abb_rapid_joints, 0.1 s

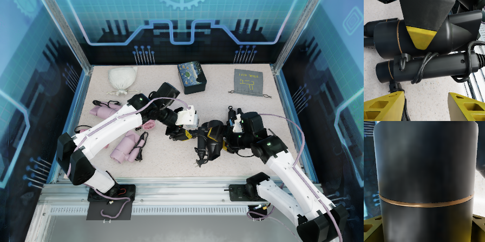R joints 23 45 39 -40 -32 56, 177 -130 184, 32 72 -62, -17 -60 -78, 65. L joints -46 88 81 -50 35 44, 192 -29 233, -10 -70 -71, -99 17 -2, 44. Camera -172 -1 943, 50 0 -87, 0 -100 0
T_ROB_R: MoveAbsJ [23.1,45.0,38.5,-40.2,-32.2,55.8], vmax, fine, tool0;
T_ROB_R: g_MoveTo 65.1;
T_ROB_L: MoveAbsJ [-45.8,87.9,80.6,-50.5,34.8,43.6], vmax, fine, tool0;
T_ROB_L: g_MoveTo 43.7;

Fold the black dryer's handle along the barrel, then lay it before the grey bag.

T_ROB_R: MoveAbsJ [23.1,44.6,38.1,-40.2,-31.1,56.0], vmax, fine, tool0;
T_ROB_R: g_MoveTo 24.5;
T_ROB_L: MoveAbsJ [-45.0,87.2,79.3,-57.7,35.1,43.9], vmax, fine, tool0;
T_ROB_L: g_MoveTo 45.2;
